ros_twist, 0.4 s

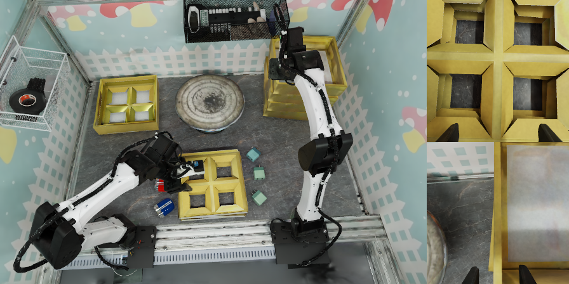R 514 -248 278, 60 -4 -80, -7 -100 0, 28. L 168 86 130, 4 -52 -86, -100 -9 1, 63. Camera -121 2 979, 45 -1 -89, -2 -100 0

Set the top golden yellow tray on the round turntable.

right_twist: {linear: {x: 0.000, y: 0.000, z: 0.000}, angular: {x: 0.00, y: 0.00, z: 0.00}}
right_gripper: {position: 0.028}
left_twist: {linear: {x: -0.003, y: -0.008, z: -0.012}, angular: {x: 0.00, y: 0.01, z: -0.02}}
left_gripper: {position: 0.062}
